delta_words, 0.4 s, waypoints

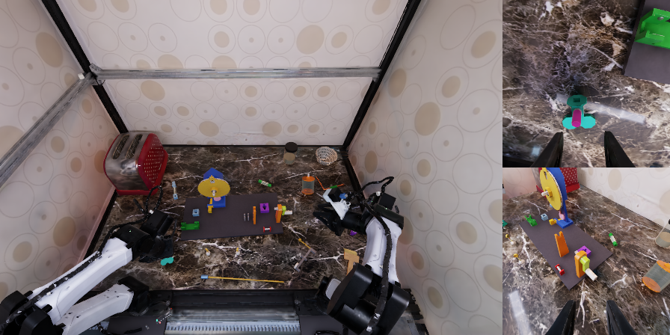R 232 680 370, -70 45 55, 62 0 78, 28. L -312 818 280, -4 98 21, 97 -1 26, 40. Camera 885, 0 77 64, 100 0 0

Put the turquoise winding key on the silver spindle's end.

R left 1 tipaway 0 open 1 L left 3 down 2 near 3 tipleft 1 close 1
